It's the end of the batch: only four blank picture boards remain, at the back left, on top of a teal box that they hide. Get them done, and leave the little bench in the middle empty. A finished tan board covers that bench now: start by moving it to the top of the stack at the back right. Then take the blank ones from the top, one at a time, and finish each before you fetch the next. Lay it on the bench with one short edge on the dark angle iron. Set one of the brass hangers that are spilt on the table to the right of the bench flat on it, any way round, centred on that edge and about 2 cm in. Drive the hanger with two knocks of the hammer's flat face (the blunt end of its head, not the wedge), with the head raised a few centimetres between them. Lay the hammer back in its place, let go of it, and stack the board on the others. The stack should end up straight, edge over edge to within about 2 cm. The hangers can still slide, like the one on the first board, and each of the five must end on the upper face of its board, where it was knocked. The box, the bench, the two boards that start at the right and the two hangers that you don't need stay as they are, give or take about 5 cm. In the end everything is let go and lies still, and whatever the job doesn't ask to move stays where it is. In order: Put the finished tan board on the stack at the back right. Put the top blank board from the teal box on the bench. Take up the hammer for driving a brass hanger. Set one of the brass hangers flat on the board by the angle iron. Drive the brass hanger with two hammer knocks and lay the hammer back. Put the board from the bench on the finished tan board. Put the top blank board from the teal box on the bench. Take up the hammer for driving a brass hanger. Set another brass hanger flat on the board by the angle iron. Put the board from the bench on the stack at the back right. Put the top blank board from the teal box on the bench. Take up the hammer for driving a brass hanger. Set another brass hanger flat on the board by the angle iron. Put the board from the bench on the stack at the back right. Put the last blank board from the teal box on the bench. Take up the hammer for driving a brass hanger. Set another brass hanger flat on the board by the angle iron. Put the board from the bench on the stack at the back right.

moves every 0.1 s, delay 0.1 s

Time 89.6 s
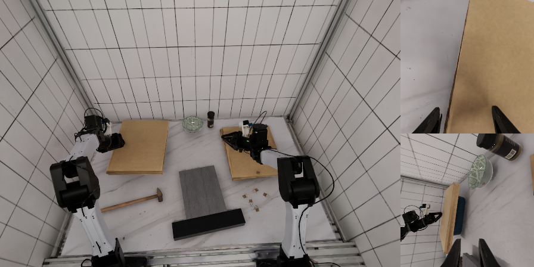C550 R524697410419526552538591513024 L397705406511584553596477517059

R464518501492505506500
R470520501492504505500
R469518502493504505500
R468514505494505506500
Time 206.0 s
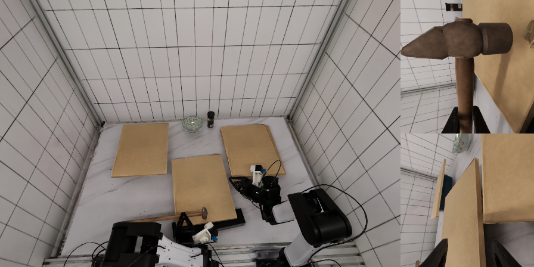C550 R534712359431532564547588507055 L481707320487525596501597475015

L500503498499499497490
L502469498498499497490
L501461498497499498490
L501457498
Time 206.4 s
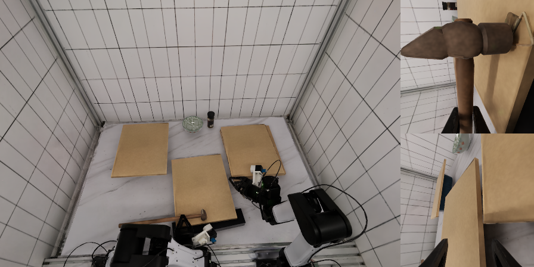C550 R534712359431532564547588507055 L482705320487525596504597475015

L498479498
L496501499499499505490
L495523498499499505490
L495538498499499504490
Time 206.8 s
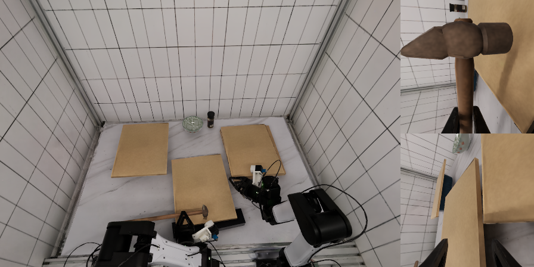C550 R534712359431532564547588507055 L482700320488525596506597475015

L494548497498499503490
L496540497
L500502498498499497490
L502469498497499497490
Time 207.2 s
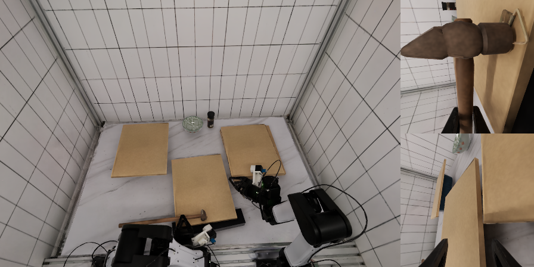C550 R534712359431532564547588507055 L481710320487524596502597476015

L499462500492498498490
L497458501488498497490
L491476504481498498490
L488494506476498501490
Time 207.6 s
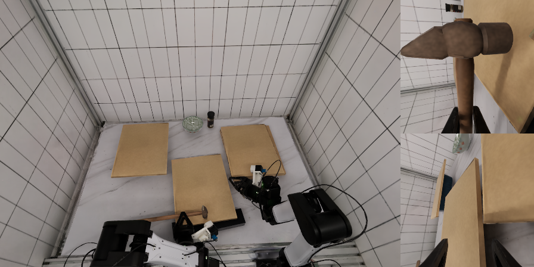C550 R534712359431532564547588507055 L481698320489532594509594468015

L487508506472498500490
L489515504471499500490
L493516502470500498490
L495515502470501496490
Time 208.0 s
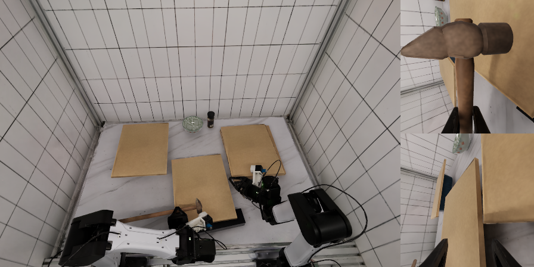C550 R534712359431532564547588507055 L476698323485552584512585449015

L496514502469501494490
L497513501469502492490
L499512500469502492490
L501511498469503491490
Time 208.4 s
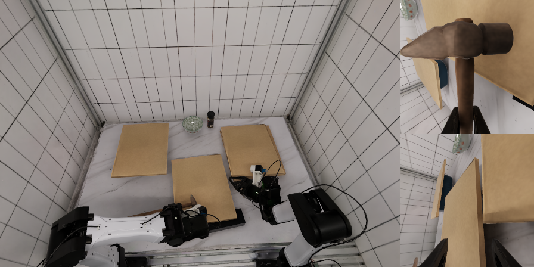C550 R534712359431532564547588507055 L471701326484574566517568428015

L500510500470503490490
L500507503471503488490
L495505509473503486490
L490504513475504486490
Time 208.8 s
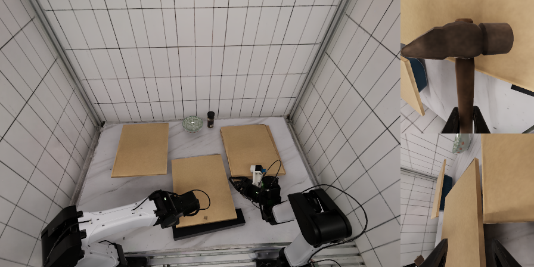C550 R534712359431532564547588507055 L464706328483590541523544413015

L497501510482505487490
L496501511486507487490
L495501514487508487490
L487503520487506487490
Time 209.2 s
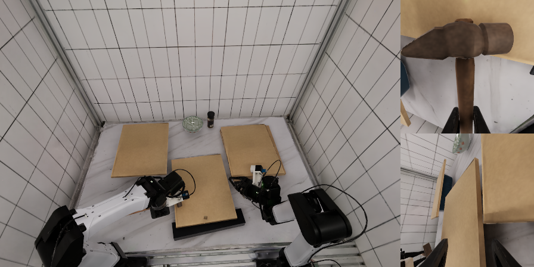C550 R534712359431532564547588507055 L455709332487596523527526407015

L494501516491505489490
L496502517491507489490
L495503520491508488490
L486504526490505488490
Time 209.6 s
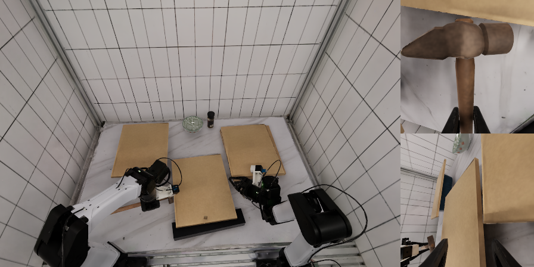C550 R534712359431532564547588507055 L446711336490599512529514405015

L491503523492505489490
L496511519489506488490
L498519517486506487490
L501518514487505487490
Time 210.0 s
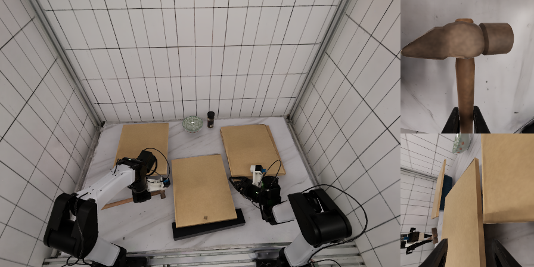C550 R534712359431532564547588507055 L436715343492600498530501405015

L508523508488503487490
L518526502489504487490
L521525502492503487490
L519522504496502488490
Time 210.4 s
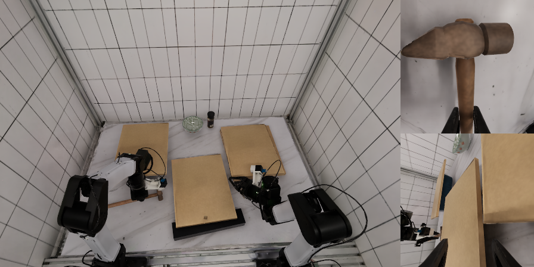C550 R534712359431532564547588507055 L434723343494599486530488405015

L518514506500501489490
L517510505501501489490
L516509501499501490490
L515507498498501490490
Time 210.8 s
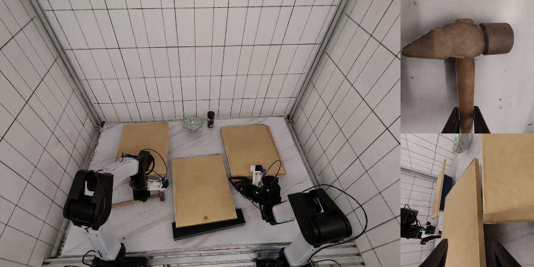C550 R534712359431532564547588507055 L435727345496599486529487405015

L514505498498500491517
L514505497498500491517
L514505497498500491515
L513505497497500491500
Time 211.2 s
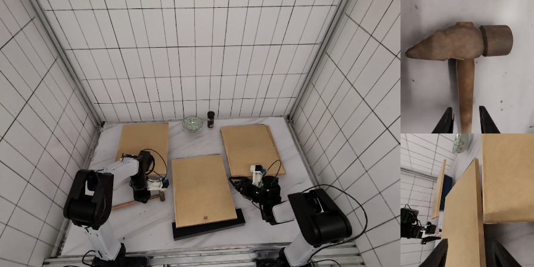C550 R534712359431532564547588507055 L435728345497599486528487405030

L511504497497500493500
L509503497498500494500
L506498499499500496500
L503494500
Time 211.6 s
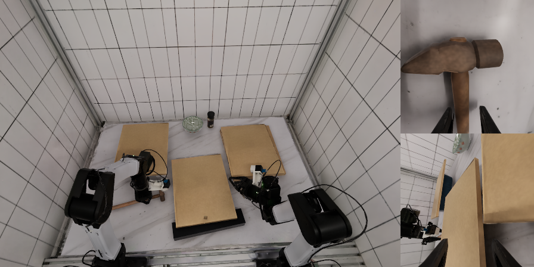C550 R534712359431532564547588507055 L438729345504599484527484405031

L500483502
L499473504
L498461507
L497453508
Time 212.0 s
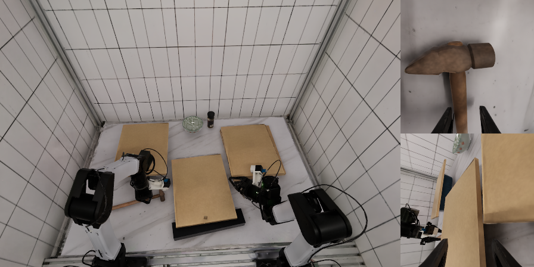C550 R534712359431532564547588507055 L439725346505598483527482405031

L496457504
L496463500
L496476496
L496483496
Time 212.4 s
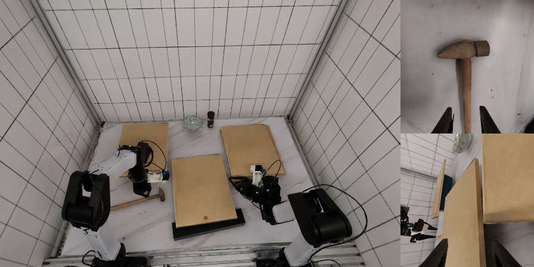C550 R534712359431532564547588507055 L439717348505599484527483405031

L497487498
L497487500
L498487502
L498487502
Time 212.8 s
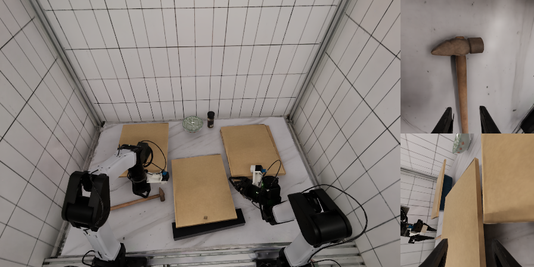C550 R534712359431532564547588507055 L438716346505598482527481406031

L498489503
L499493502
L499497501
hold
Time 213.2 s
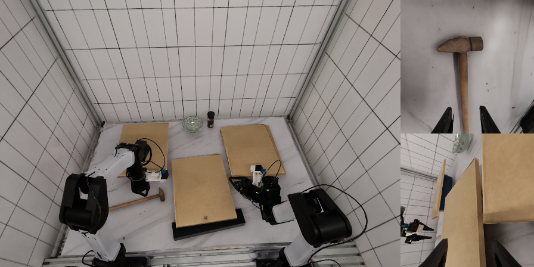C550 R534712359431532564547588507055 L438713347505599484527483405031

hold
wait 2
R495505500499499499500 L498502501
R491510500497498499500 L496502501
R483514500496496499500 L492504501
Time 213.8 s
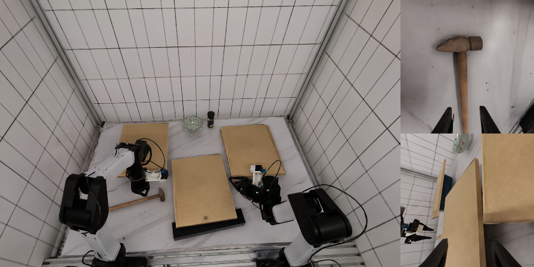C550 R534712360431532564547588507055 L438713347505599484527483405031

R476518498495494499500 L489505501
R471516495496492499500 L490506501
R471512495497492500500 L492506500
R478507497499494500500 L495506499
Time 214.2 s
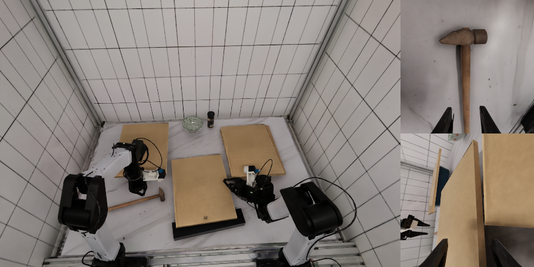C550 R526717359427536557548587507055 L435713347505599484528484405031

R484505498499495500500 L497506499
R491499499498497505494 L498506498
R495495499498498509494 L499506498
R497489498496499516485 L499506498
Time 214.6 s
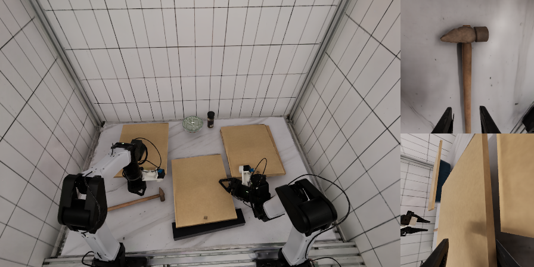C550 R523717359425536556547588508052 L434713348505599484528484405031

R497481497495498523488 L499506498
R496474496496497526479 L499505498
R494468495499496527484 L499504499
R492470495502496520482 L499502500
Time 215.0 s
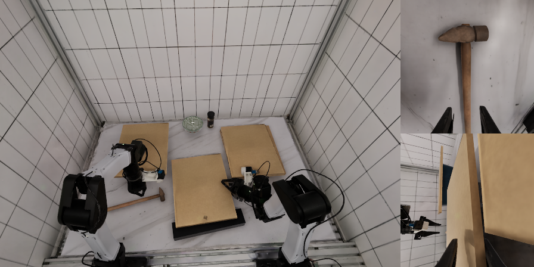C550 R525717360422528555533594498029 L434714347505599484527484405031

R492474495504495514489
R493478495504496509494
R494484495504496506500
R494488494503496505500
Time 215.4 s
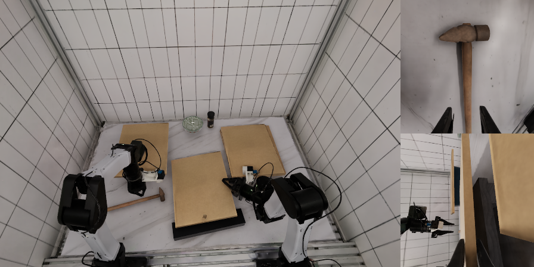C550 R524712360419520555522598498015 L434714347505599485527484405031

R495489495503497504500
R496491495503497503500
R497494496502498502500
R498496497
